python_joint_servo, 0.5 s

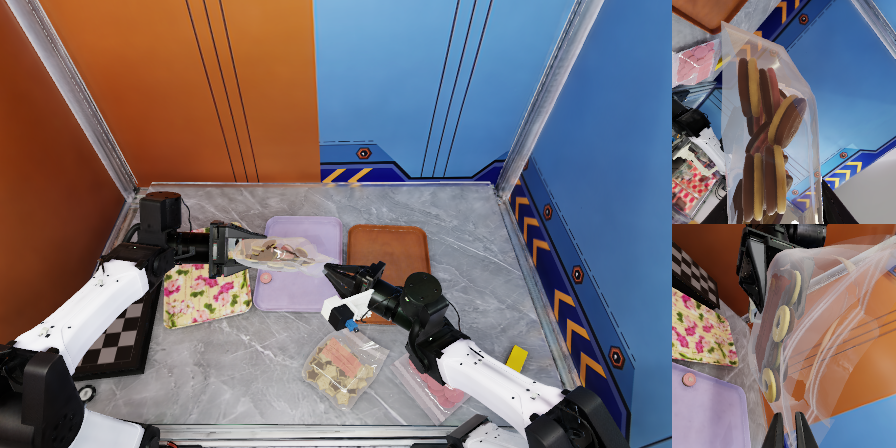R joints 30 68 29 41 -28 -64, 278 -51 262, 52 85 4, 33 -25 91, 8. L joints -10 84 64 -14 73 -102, 315 87 280, 8 -98 -17, 70 -6 71, 46. Camera -128 -62 881, 64 0 -77, 0 -100 -1
right.servo_j([0.527, 1.182, 0.499, 0.713, -0.493, -1.121])
right.gripper.move(0.008)
left.servo_j([-0.172, 1.472, 1.120, -0.239, 1.271, -1.772])
left.gripper.move(0.046)

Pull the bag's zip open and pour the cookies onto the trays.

right.servo_j([0.539, 1.177, 0.475, 0.806, -0.459, -1.091])
right.gripper.move(0.000)
left.servo_j([-0.173, 1.481, 1.132, -0.261, 1.293, -1.759])
left.gripper.move(0.001)
